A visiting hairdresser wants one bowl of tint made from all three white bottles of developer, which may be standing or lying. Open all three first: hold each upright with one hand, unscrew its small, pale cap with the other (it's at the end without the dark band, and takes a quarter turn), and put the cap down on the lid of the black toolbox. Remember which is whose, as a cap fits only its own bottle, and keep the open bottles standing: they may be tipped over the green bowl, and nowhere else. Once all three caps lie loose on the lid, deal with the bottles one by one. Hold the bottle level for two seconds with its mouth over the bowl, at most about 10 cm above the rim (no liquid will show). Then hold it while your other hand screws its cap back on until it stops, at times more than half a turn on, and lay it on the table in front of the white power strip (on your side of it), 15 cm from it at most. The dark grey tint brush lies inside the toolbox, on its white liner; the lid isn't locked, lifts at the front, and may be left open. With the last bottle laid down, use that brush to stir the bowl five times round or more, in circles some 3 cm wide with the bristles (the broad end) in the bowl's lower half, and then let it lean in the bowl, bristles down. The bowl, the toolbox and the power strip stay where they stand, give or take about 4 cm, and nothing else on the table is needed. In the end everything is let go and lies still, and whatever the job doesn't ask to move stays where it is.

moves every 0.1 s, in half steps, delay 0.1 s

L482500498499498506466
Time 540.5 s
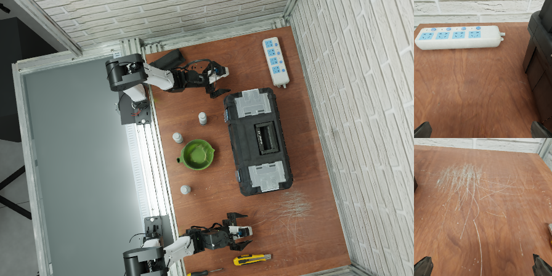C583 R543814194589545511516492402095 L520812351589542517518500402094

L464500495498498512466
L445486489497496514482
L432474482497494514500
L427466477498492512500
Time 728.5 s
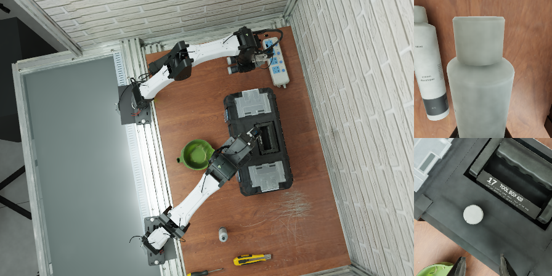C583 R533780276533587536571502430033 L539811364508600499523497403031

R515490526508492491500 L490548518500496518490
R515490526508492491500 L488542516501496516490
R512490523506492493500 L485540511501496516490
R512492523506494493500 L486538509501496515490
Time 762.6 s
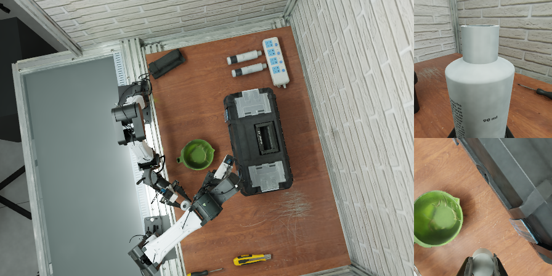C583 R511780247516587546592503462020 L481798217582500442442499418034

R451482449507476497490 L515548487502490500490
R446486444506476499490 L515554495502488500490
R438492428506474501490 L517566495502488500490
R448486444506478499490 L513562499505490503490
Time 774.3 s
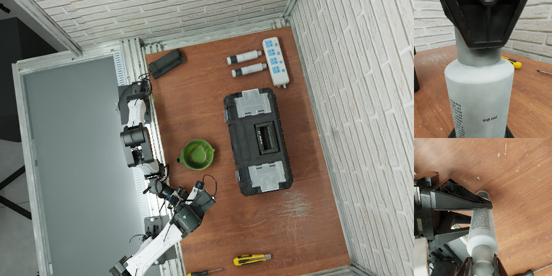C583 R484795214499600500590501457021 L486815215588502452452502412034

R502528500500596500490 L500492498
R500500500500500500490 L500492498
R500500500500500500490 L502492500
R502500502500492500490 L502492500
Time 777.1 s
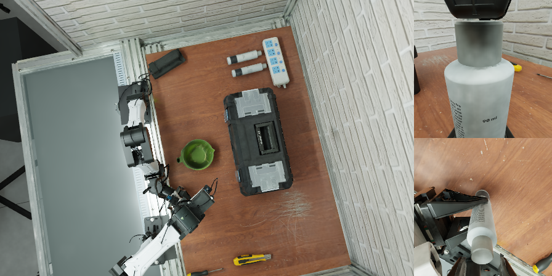C583 R484789215502600501578499437033 L486814215588501453453501412034

R502436500514498482500 L497482504502498500490
R504436499517498479500 L494458507
R509444504514496472500 L476440517498496502490
R517450508512494470500 L456428525496494501490
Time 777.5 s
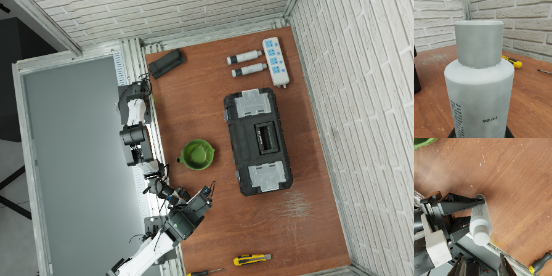C583 R484781215509599508578498438033 L485812216588503452452503412034

R523464515507492467500 L437438538497494504490
R530470521505492464500 L433456547501496506490
R530476521505494468500 L447474550504494509490
R532484521503494468500 L469482559506492511490
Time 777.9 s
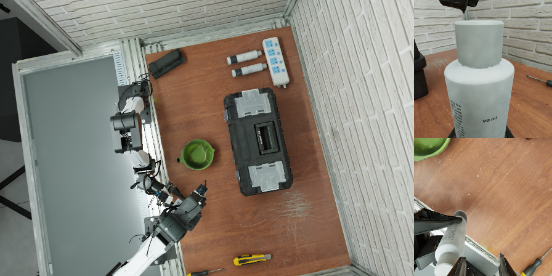C583 R486779218520597511581489442033 L474802221587504451450502413034

R534490521501494467500 L484488568509492516490
R532496523499492467500 L504490580508490520490
R532494525498494469500 L517490585508488522490
R532492523500494469500 L527496583509486524490
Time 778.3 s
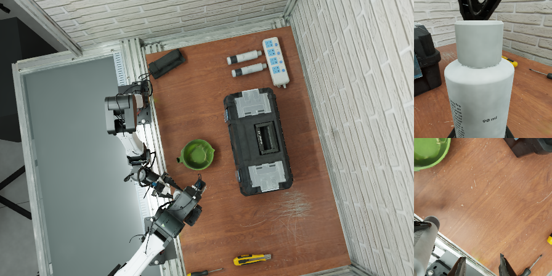C583 R488780222530595510582479447033 L472797231587512452452499413034

R532490523500494469500 L534508583511488525490
R530494523500494471500 L535516587515488528490
R528492524500494471500 L533520589517490528490
R528490524500494471500 L531516588514490530490
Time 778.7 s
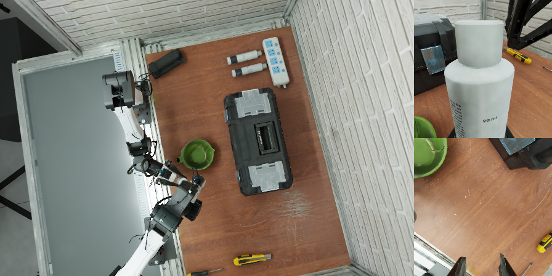C583 R490781225539591510582471451033 L477794244587524457457495410034

R530490525500494471500 L531514588514490530490
R532492525498492471500 L528514590514492532490
R532492525498492471500 L526514591515492534490
R526490520499494475500 L513516564513496525490
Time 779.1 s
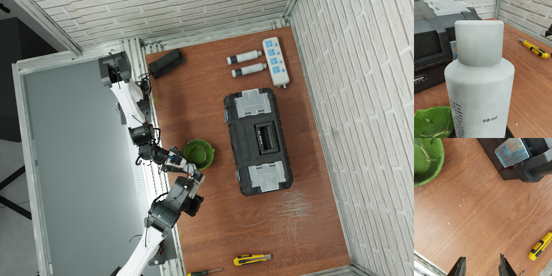C583 R492782228547587511581462455033 L483792258585536462462491408034

R526490520499494475500 L510512561513496525490
R528492522497494475500 L512502562511496527490
R525492519497494477500 L515492556508496522490
R526492522497494477500 L522476562504492521490
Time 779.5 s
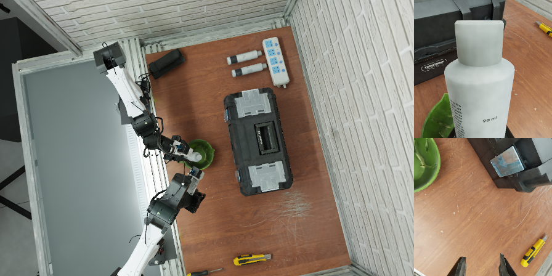C583 R494783231553584512579455459033 L485794269580549466466491406034

R528492524497492475500 L519476563503494523490
R526492524497494475500 L521480566503494523490
R527492526498492473500 L520478570503494525490
R529490529498492473500 L518478569505496526490
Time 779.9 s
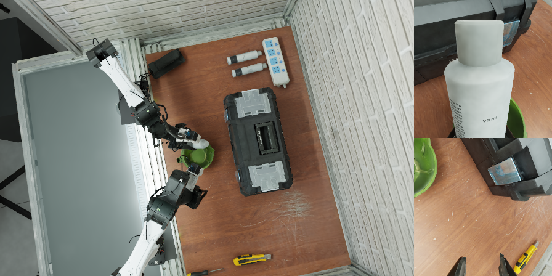C583 R496784234559580512577449463033 L488791280576558470473487405034

R527488526498494473500 L517478563505498524490
R527488526498494473500 L517476565505500524490
R527488528498494471500 L516476569505500524490
R526488524498494473500 L514476562506500522490
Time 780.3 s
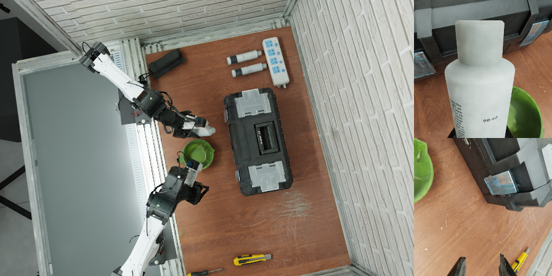C583 R498785237565575513574441468033 L492788293569568475481484403034

R527488526499494473500 L514476562506500522490
R527486528499494473500 L514480562507502524490
R525486526499496473500 L516484563507500524490
R525484528499496473500 L517484565505500524490
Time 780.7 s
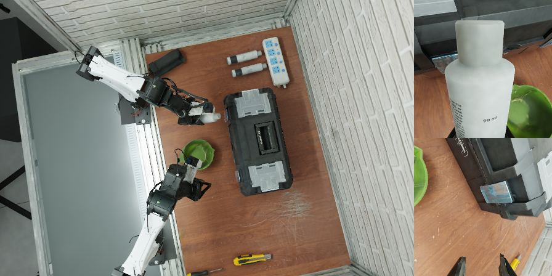C583 R499786240571569515570434472033 L496784305563575480488484402034

R525486528498496473500 L515484566505500524490
R523484527499494473500 L516484569503500523490
R522486529498494471500 L520486572503500523490
R522484529500494471500 L522490572503500525490
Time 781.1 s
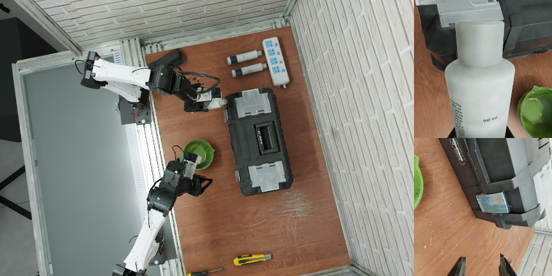C583 R501788244576564516565428477033 L499781317555582484496483402034

R522484529500496471500 L523492574502498527490
R520480523501498476500 L514496548502502521490
R520480523501498476500 L516502548500500520490
R519480524501498476500 L520508553499500522490
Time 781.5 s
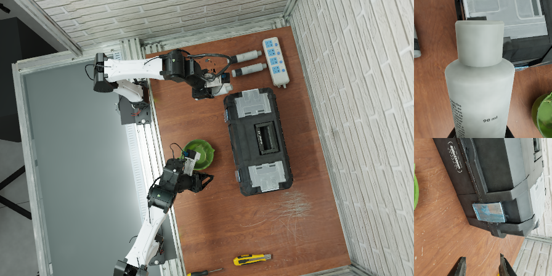C583 R503788247580557518560422481033 L503780328547587486501484401034

R519486526499498475500 L534510572499494524490
R516484520500498480500 L525510554500496520490
R516482520501498478500 L525518546499500522490
R518480522501498476500 L527526545501500525490
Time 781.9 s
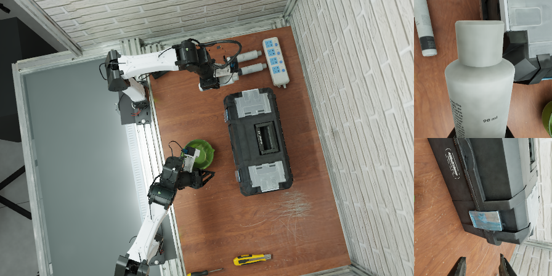C583 R504789250583552519555418484033 L508782338538592488507484402034

R517482524499498473500 L538528553501498527490
R519484528499498473500 L543542556502494529490
R519482528499498473500 L544548554504494531490
R519478526501498474500 L537546549504494529490
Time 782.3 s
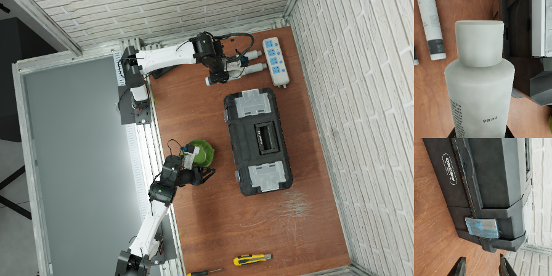C583 R505791253586546520549413489033 L517786345528595488512484402034

R517478526501498474500 L540552543504492529490
R517480528499498473500 L539558539506492530490
R515478528501498474500 L536554534506492528490
R515480526501498474500 L535564528506490528490
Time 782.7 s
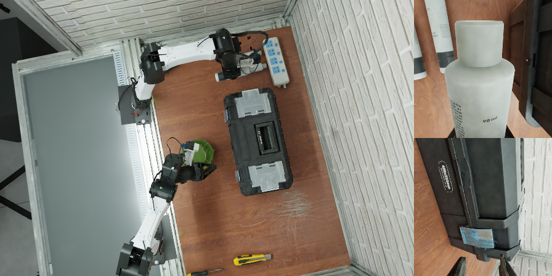C583 R507792257589539522541409494033 L527794351520598491516488402034

R515478526501498474500 L536568522508490528490
R513476525501500474500 L531566517508490528490
R513478527501500474500 L532574513508492528490
R513476525501498474500 L528578502509492526490
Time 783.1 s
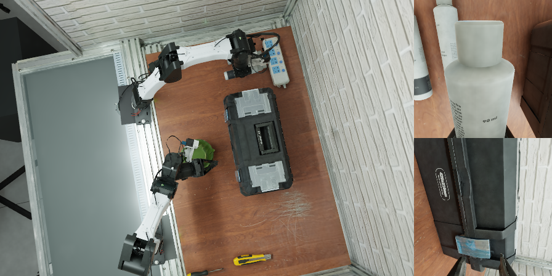C583 R508793260592532524533406498033 L536803355512599495522492403034

R514476521503500476500 L521572498507494524490
R512474521503500476500 L513568499508494522490
R512472521505500477500 L506560501506496520490
R510474519505500478500 L502554502507496518490
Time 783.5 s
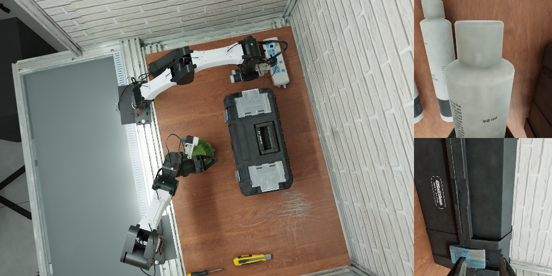C583 R509794264593525526525403502033 L542812355507600497524495403034

R509476514504500480500 L498548502505496517490
R508476512506502483500 L496544499505498515490
R506478509505502485500 L494540499503498515490
R506482509505502485500 L492538500503500513490
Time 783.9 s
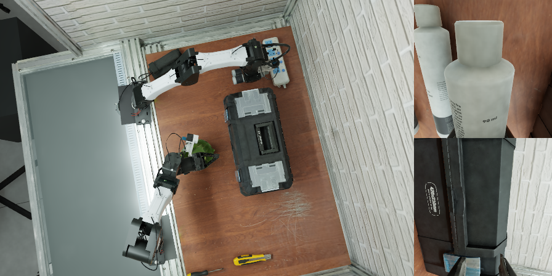C583 R510794266594519528519402504033 L544817355505600498526497403034

R505484507503502486500 L494538501503500513490
R505486507503502486500 L494538501503500513490
R505484507505502487500 L496540501501500513490
R505484505504504489500 L494536501502500511490
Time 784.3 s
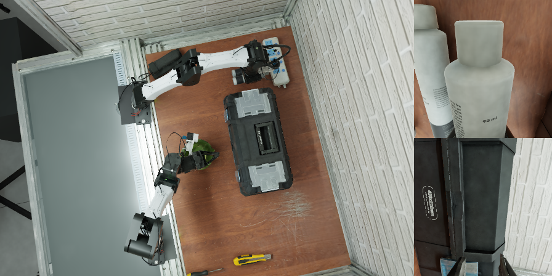C583 R510794268594516529515401506033 L545819355504600498526497403034

R504482501506504491500 L492528498502500511490
R502480498508504493500 L490522500502500511490
R502480498508504493500 L488522499502500511490
R502482498507504495500 L488522498502500511490
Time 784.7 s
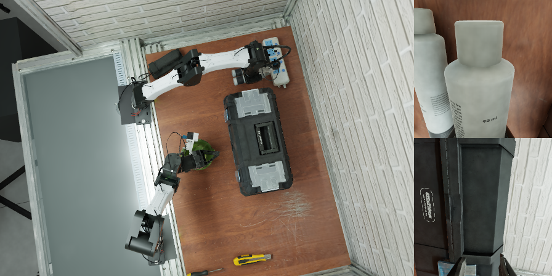C583 R510794268595514529513401506033 L545820355504600498526497403034

R503484496507504495500 L488524498502500511490
R502488498505504497500 L488522498502500511490
R502492498 L488516498502500509490
R500496500 L490504500501500506490
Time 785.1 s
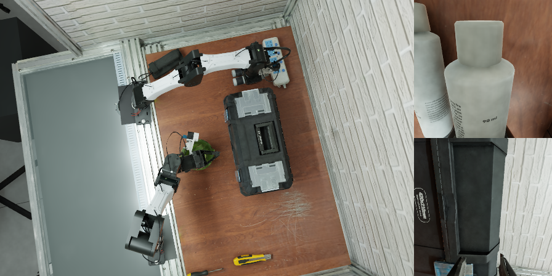C583 R511792268595512528511401504033 L544823355501600499526499403034

L494496501
L496494501
hold
hold
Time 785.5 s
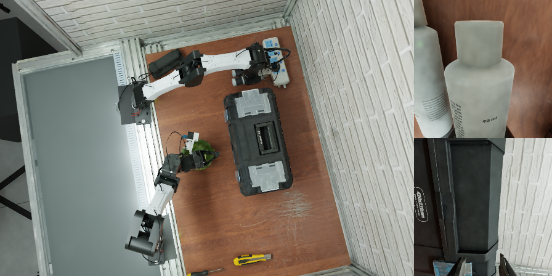C583 R511792268595512527511401503033 L544823355500600499526499403034

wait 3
L504506503
L505512503
L505514503
L508518502
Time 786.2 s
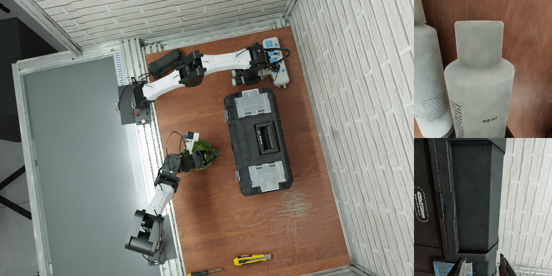C583 R511792268595512527511401503033 L544824355499600499526499403034

L510518502
L511518504
L513518505
L515518505
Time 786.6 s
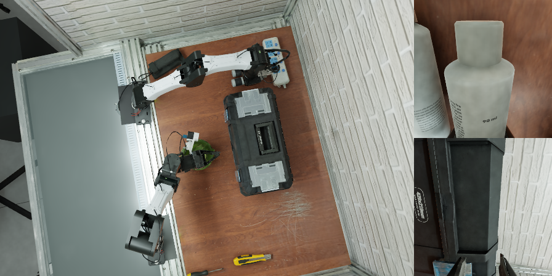C583 R511792268595512527511401503033 L544826355497600499526499403034

L516516503
L517516506
L517518506
L517516506
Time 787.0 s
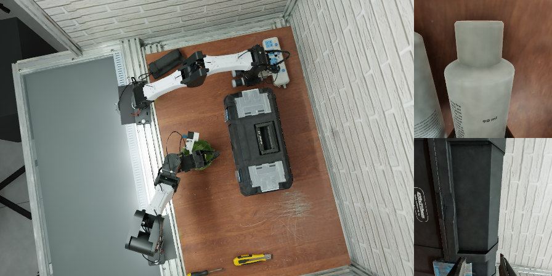C583 R511792268595512527511401503033 L545828355497600499526499403034

L515516505
L515518505
L516516503
L516520503
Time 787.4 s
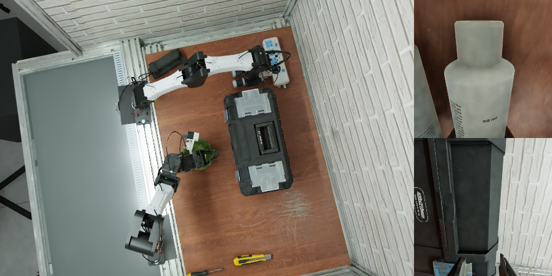C583 R511792268595512527511401503033 L546830355498600499526499403034

L515524505
L513526505
L509526504
L505524503
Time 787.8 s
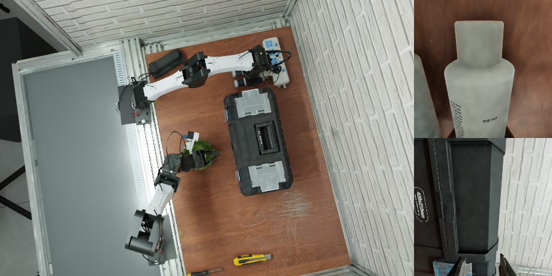C583 R511792268595512527511401503033 L547830356499600499526499403034

L500500500
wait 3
R513510515500500500540 L500500500500500500514
R524520530500500500540 L500502500500500500513
R546526542500502498540 L500500500500500500512
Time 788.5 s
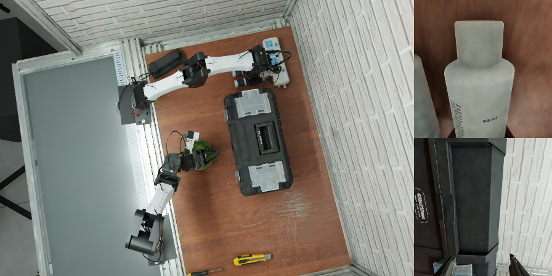C583 R511794270595512527511401504072 L547830356500600499526499403046

R560526543502502498523
R553512528505502497514
R552500517 L500480500
R549494512503500496500 L500458500500500498500
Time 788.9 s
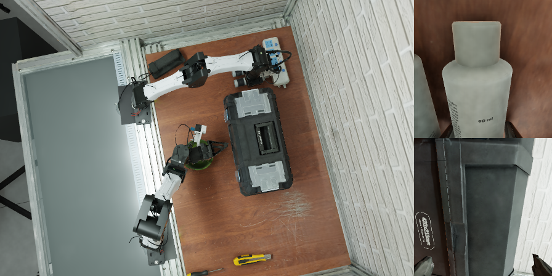C583 R519799276596513526512401504094 L547829356500600499526499403046

R549492510 L494434499501500494500
R548496506 L482420498501500494500
R536498502 L460412496
R528500502 L450390494
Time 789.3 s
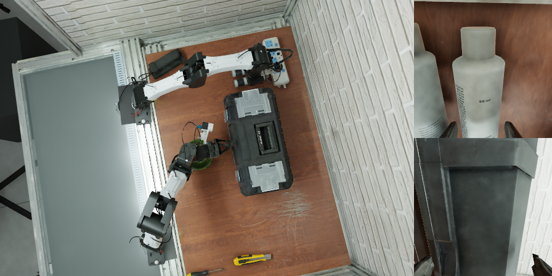C583 R526798278596512526511401502094 L547824356501600499526499403046

R520500500 L454394494501500494500
R516500499 L453396492502500492500
R515500497 L445410490
R515500497 L431416490
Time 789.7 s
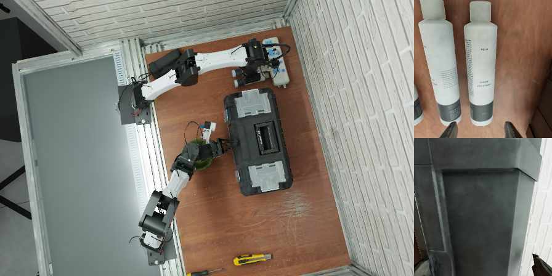C583 R527798279596511527511401502094 L540811354502600500526499403046

R513498495 L430408492
R511496494 L430404492501502494500
R509496494 L442422494
R509488494 L447434497
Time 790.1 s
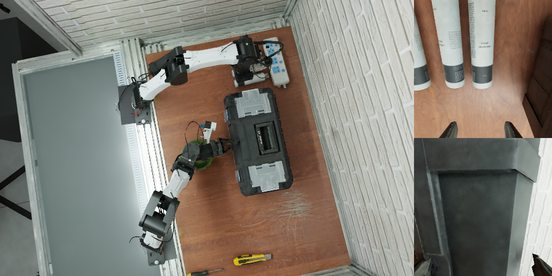C583 R527797279596511527511401502094 L531800352504600500526499403046

R511478494 L449444498501500496500
R513464495 L457460499
R514448493 L469466502
R516432491 L481472504
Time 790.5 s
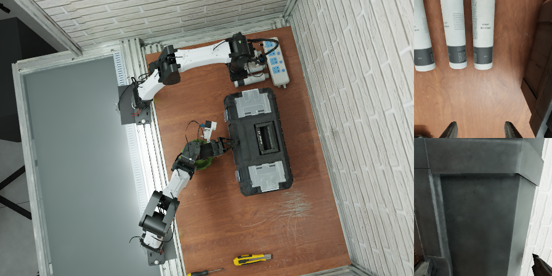C583 R528797280596513527512401504094 L527795352504600500526499403046

R519420490 L485478505
R524400493507504495500 L485480503
R528384492510504492500 L485478503
R537370491514504491500 L487480503
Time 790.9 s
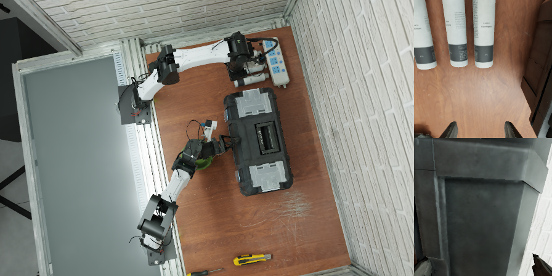C583 R529794281595518527515402510095 L526795352504600500526499403046

R541364488516504491500 L491484502
R549364490514504491500 L496492499
R551366490512504490500
R557372490512502490500 L500506498
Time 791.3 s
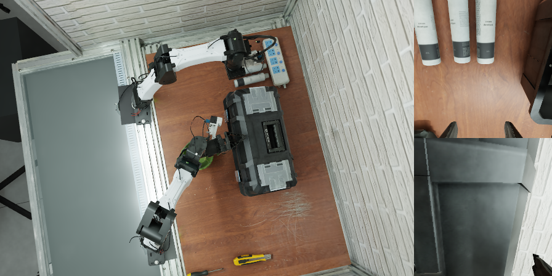C583 R535782282595516526515401508095 L525792352506600501526499403046

R559378490510502492500 L500506498
R566384489510502492500 L502506498
R570392490508502491500 L502504498
R571410492506502493500 L502504498
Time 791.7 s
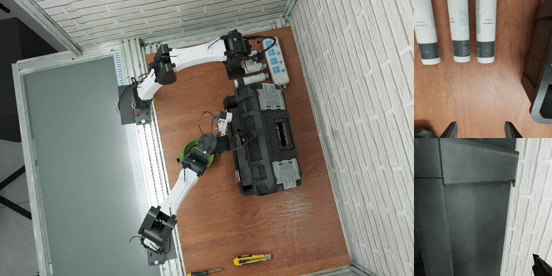C583 R544767283595513527513401503095 L525792352505600500526499403046

R574432499 L502504498
R575456503 L502504500
R575470503494498501500 L502502500
R577478504492498500500 L502502500
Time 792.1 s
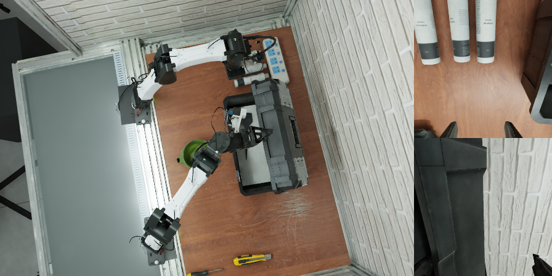C583 R555755284596510526510401499095 L525792352505600500526499403046

R577484504492498500500 L502502500
R576490506491498502500
R573496505491498502500
R566502506491498502500
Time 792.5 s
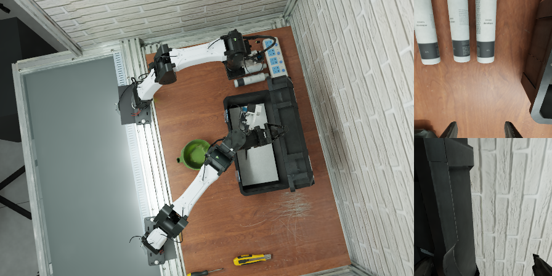C583 R567750285596509525509400499095 L525792352505600500526499403046

R562508507491498504500
R554512505491498504500
R551516502491498504500
R514516493491498504500
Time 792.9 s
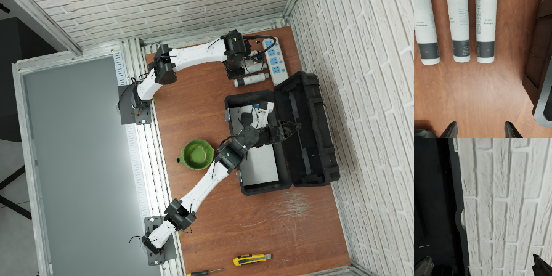C583 R575749287596509526510400499095 L525792352505600500526499403046

R481514486491498504500
R458518475496496511500
R448496465505494515500
R445468460520492523500
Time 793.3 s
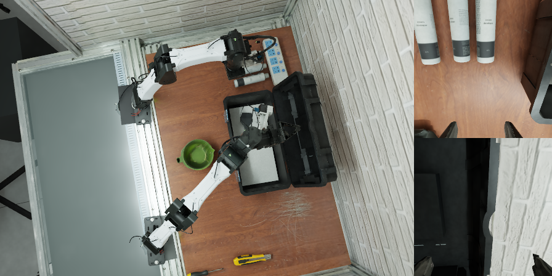C583 R573761285595520525519402507095 L525792352505600500526499403046

R447464460527490528500
R451484459529488539500
R456514458523486546500
R458536456520486551500
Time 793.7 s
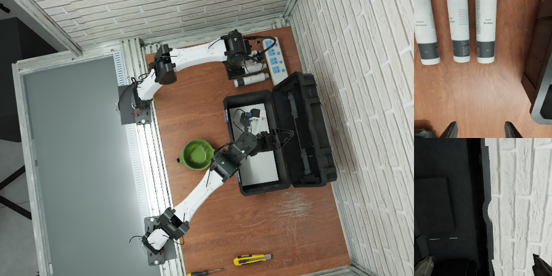C583 R565755282589529534532405496095 L525793352505600500526499403046

R461544453520486553500
R459540453520486553500
R452532455522486552500
R450526457522486552500
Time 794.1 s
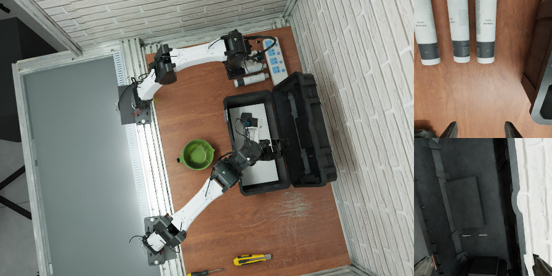C583 R561763276578547542555417491095 L525792352505600500526499403046

R447526458522486552500
R447526458522486552500
R445528458521486554500
R453518470516490540500
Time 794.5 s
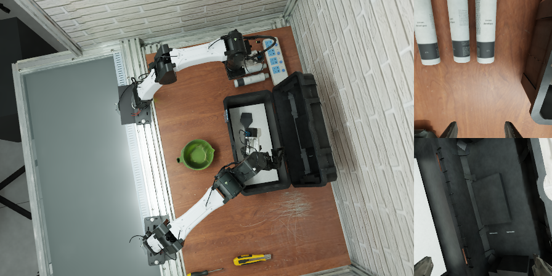C583 R556767270562560550574434487095 L525792352505600500526499403046

R455514472515490536500
R454512476513490533500
R457510473514490532500
R466502475511492525500
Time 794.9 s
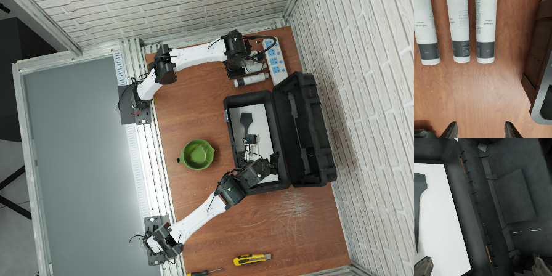C583 R552771268550566556584448486095 L525792352505600500526499403046

R470500475510494520500
R470496479510494519500
R470496479510494519500
R470496475510494519500
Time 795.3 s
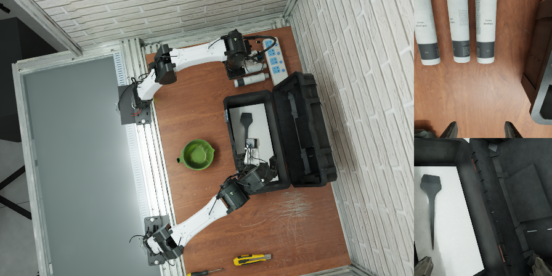C583 R549773266543568559589457486095 L525792352505600500526499403046

R470496475510494519500
R472496476508494518500
R475492481507496514500
R479490485504496509500
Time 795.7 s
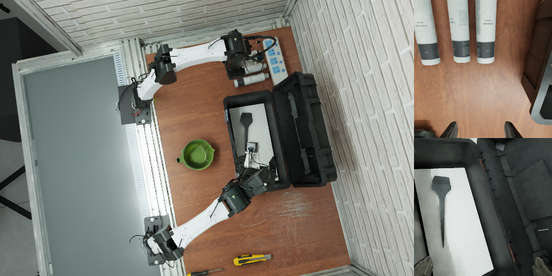C583 R548774264536570562592464486095 L525792352505600500526499403046

R482488488505498505500
R484486488
R486486489
R486486487
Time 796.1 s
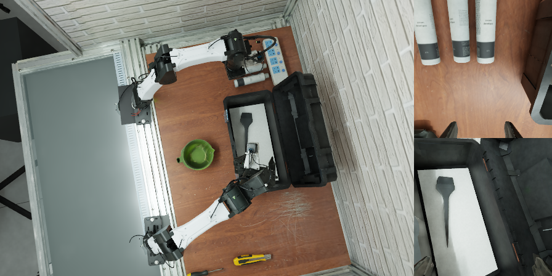C583 R547775264535570563593466487095 L525792352505600500526499403046

R490486488
R494490491
R497498495
R498506500
